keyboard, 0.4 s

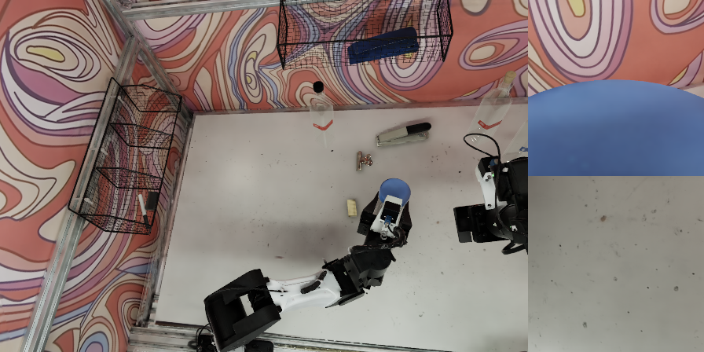R 275 791 263, -2 93 38, 100 0 6, 93. L 115 847 340, 38 7 92, 92 7 -39, 60. Camera 1064, -19 88 45, 98 21 0

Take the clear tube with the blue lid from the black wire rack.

L> d29 f21 s32 e4 x15
